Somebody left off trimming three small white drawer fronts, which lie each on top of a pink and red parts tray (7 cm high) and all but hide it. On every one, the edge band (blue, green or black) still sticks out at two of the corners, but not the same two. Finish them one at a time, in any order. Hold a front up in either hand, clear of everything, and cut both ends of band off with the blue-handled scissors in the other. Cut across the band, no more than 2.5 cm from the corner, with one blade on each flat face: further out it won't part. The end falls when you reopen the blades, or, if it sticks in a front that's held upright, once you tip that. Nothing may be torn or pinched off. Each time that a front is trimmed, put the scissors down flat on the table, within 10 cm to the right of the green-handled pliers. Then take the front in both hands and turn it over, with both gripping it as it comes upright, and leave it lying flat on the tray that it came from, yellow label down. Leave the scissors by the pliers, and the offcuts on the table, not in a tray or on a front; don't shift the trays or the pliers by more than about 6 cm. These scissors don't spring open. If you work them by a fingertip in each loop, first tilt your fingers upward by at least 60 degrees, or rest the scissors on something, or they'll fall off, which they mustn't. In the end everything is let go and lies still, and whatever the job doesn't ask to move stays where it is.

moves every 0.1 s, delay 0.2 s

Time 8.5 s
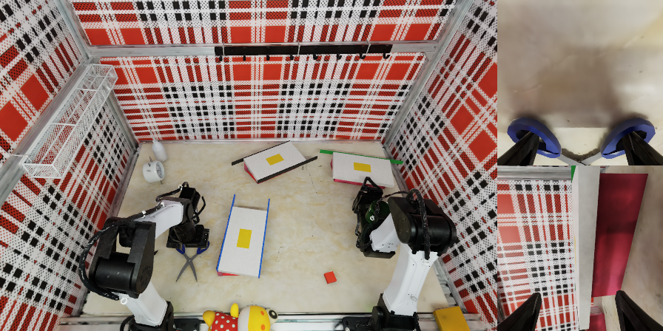C550 R603700393519511597497599489071 L448722342499600497600501500079

hold
hold
hold
L500501500500500500460
L500502500500500500460
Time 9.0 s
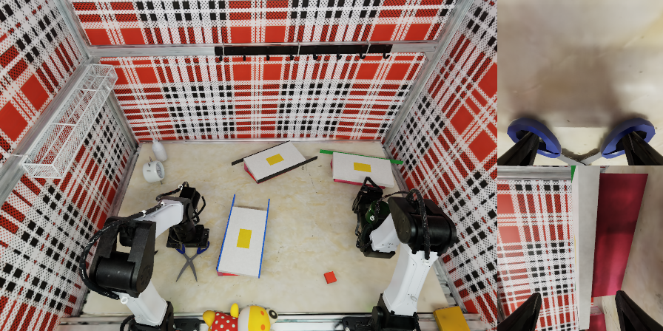C550 R603700393519511597497599489071 L448722342499600496600501500079

L500502500500500500460
L500502499500500500460
L500502499500500500470
L500502498499500500483
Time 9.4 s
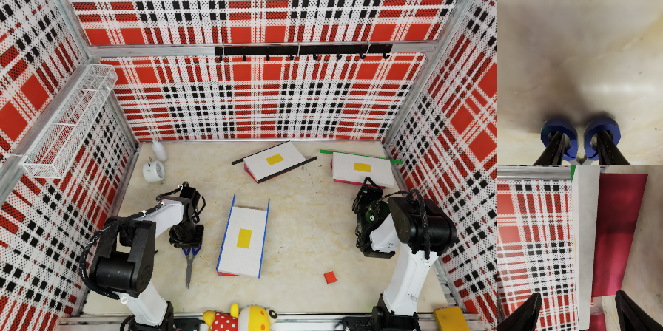C550 R603700393519511597497599489071 L448722343500600497600500500024

L500502498499500500484
L500502498499500500484
L500507498
L500509498
L500508498
L500508498
L500508498
L500508498
L500500500
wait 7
R501502503 L500493500
R501503507 L500486500
R503506513501500499500 L501471502501500500490
R504512517 L503457504503501499490
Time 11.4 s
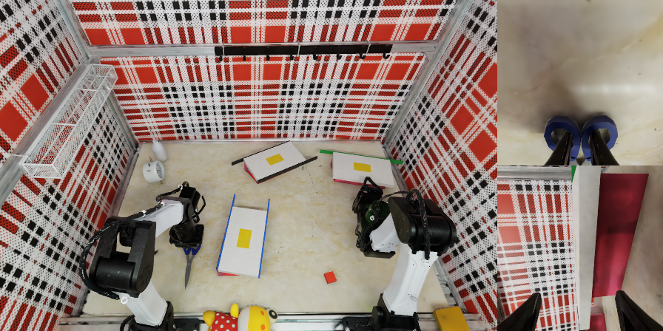C550 R603699394519510598497599490071 L448721343499600497600500500017

R505516519500501499500 L510444513510502497490
R504515520500500499500 L517439518515504496490
R503511519501500499500 L527438523520506494490
R503508516501500499500 L535438527524508492490
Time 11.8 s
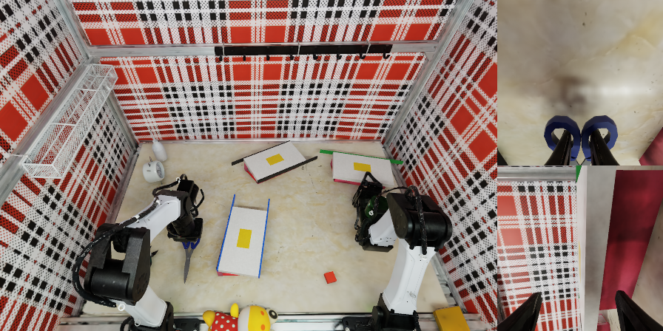C550 R605700400520508598498600492071 L449711346500600503600500500017

R502509512 L541437530527508490490
R502511508499499499500 L543435535530508489490
R501513505498499499481 L546433538532508487490
R500516502497499499481 L548430541534508486490
